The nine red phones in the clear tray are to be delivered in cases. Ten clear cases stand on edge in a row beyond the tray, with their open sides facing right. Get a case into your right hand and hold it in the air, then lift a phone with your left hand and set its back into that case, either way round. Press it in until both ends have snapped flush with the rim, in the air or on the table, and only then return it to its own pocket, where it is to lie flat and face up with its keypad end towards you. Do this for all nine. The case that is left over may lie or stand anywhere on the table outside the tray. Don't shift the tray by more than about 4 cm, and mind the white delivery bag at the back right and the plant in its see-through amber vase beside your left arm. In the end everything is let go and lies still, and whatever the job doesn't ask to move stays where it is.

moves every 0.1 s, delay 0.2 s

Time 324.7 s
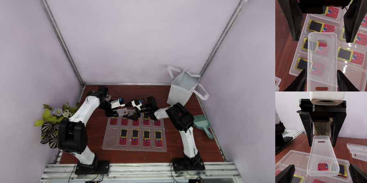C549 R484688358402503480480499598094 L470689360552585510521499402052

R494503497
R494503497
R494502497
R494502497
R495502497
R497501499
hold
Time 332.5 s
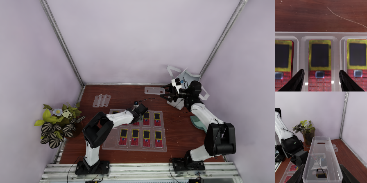C549 R540641368400502509509502600054 L503717367506586551600496494062

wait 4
L499501498
hold
hold
L499508497498501502500
L498515497497501503500
L497521496495501505500
L496526495494501505500
L496522496495500505500
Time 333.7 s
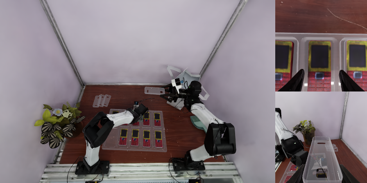C549 R540642368400502509509502600054 L503718367506586551600497495062

L497516496496500503500
L497512497497500503500
L498511497497501503500
L497513497497501503500
L497513496497501503500
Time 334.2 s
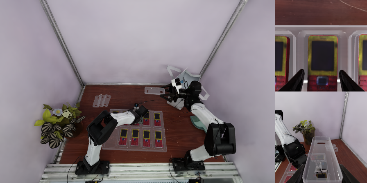C549 R540642368400502509509502600054 L502725366502588547600501495062

L497511497497500503490
L497511497497500503490
L496510497497500503460
L495510497497500503460
L495510497497500503460
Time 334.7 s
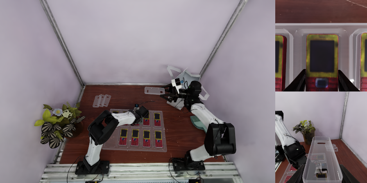C549 R540642368400502509509502600054 L502726366502588547600501494052

L495510497497500503460
L495510497497500503460
L497495499500500500490
L500480501503500497490
L502465503505500494490
L503463503506500494490
L505450505507505493490
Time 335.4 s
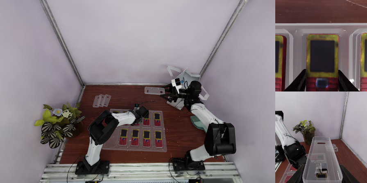C549 R540642368400502509509502600054 L502726366502588547600501494052

L507442506508509492490
L507445506507510493490
L504443505506517494490
L499443505505522496490
L488443502505527497490
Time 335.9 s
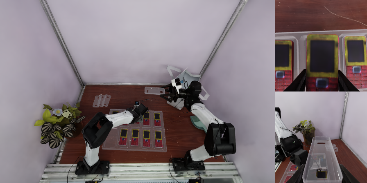C549 R540642368400502509509502600054 L503715366508586550599498488052

L482443499505530497490
L478446495505532498490
L474454490504533500490
L474460487503534501490
L474461485503535501490
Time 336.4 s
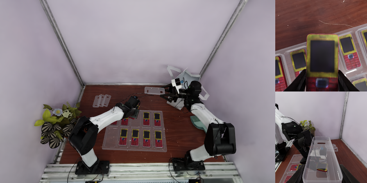C549 R540642368400502509509502600054 L496699368523585547592497461052

L475459484503536500490
L476455485504536499490
R494513504500499500490 L482453487505533497490
R488526508500497500490 L486454487506531496490
R484538512500497500490 L488458485506529496490
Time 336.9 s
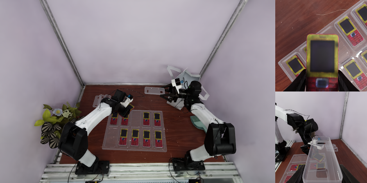C549 R540642368400502509509502600054 L482691365533588534574499433052

R486529509 L494465487505522496490
R485526506502497500490 L493465488506521496490
R483524504505497500490 L491464488506521496490
R479533504504496500490 L486462489506522496490
R484528503503497500490 L491468491505518495490
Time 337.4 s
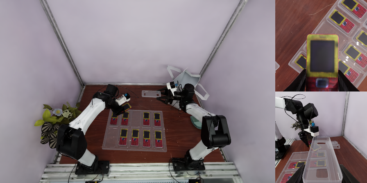C549 R536654372400502506506505600054 L476683363540588525554499416052

R485528501503497500490 L495477489504519496490
R485527499505497500490 L496485488502521496490
R480535497504496500490 L494486490502522497490
R484528498503497500490 L496484493503517496490
R485528496503497500490 L502494492504514495490
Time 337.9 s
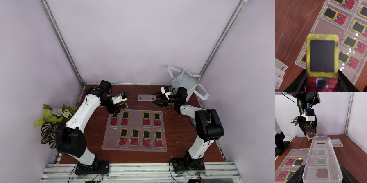C549 R529667372400503502502505600054 L471678362543588518537501407052

R485527494505497501490 L505505492504512494490
R481535491504496500490 L506515494503511494490
R485528493503497500490 L505508497504508494490
R481523492504496500490 L506496502506506494490
R477521491505495501490 L506489503506504494490
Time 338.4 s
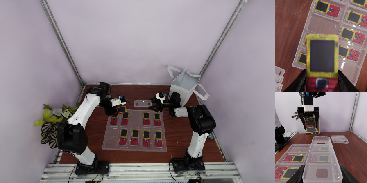C549 R523681370400503497497506600054 L469683359545589510524498403052

R471527489504494501490 L506488502505503494490
R463523489503492501490 L506489501504502494490
R459512491504492501490 L505488501504502494490
R455501494505492502490 L505489501504502494490
R468497498505495502490 L503491500503501496490
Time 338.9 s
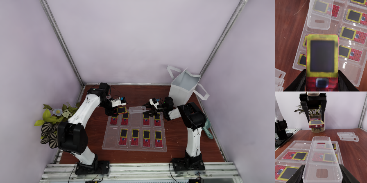C549 R514692365401504489489506599054 L470684360546588510521500402052

R469499498503496502490 L502492499503501497490
R466501496501496501490 L501493498
R460500495501496501490 L500495498
R466499494500496501490
R473499496 L499502500
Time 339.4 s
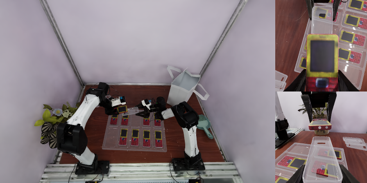C549 R500691362402502481481501598054 L471681360550586512520502402052

R478499499 L499503500
R478498500 L499503500
R478499498 L499503500
R481500499 L499502500
R485501500
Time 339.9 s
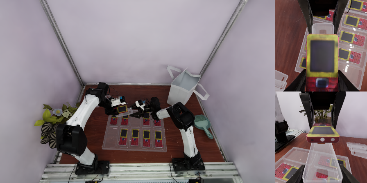C549 R490690359403501478478499597054 L471681360550585512520503402052

R486501501
R487502500
R486501500
R486501499
R489502500
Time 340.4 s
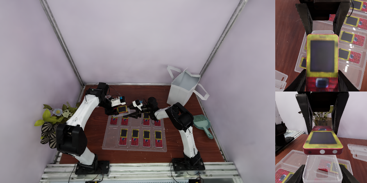C549 R486689358402501478478500598054 L471681360550586512520503402052

R492503501
R494503502
R495503502
R495502501
R495502501
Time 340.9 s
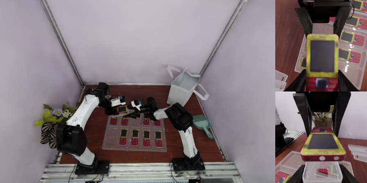C549 R484688357402502479479500598054 L471681360550586512520503402052

R496502500
R497502500
hold
hold
hold
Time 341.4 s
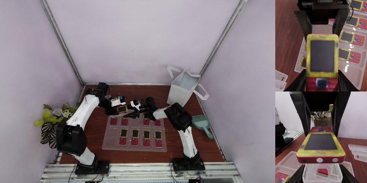C549 R483689358402502478478501598054 L471681360550586512520503402052

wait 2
L501504501499499501490
L501507501498499501490
L501510500497499501490
L502511500496499501490
L503511500496499501490
L503510500496499501490
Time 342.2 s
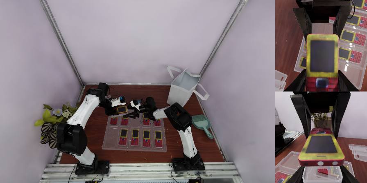C549 R483689358402502478478502598054 L471683360549586511520502402052

L503507500497499500490
L503505499
L503502499
L504501498
L504500499
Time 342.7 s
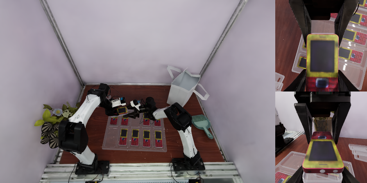C549 R483689358402502478478502598054 L470686361548587509520499402052

L504500499
L502500499
hold
hold
hold
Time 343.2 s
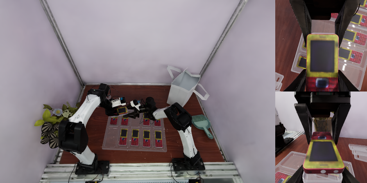C549 R483689358402502478478502598054 L470686361548587509522499402052

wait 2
L501501499
L501502500
L501502500500500500521
L501502500500500500521
L501502500500500500519
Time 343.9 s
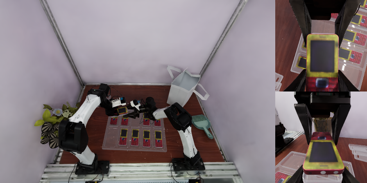C549 R483689358402502478478502598054 L471686361548587509522498402052

L500502499
L499502499
hold
L500507500
L500514500
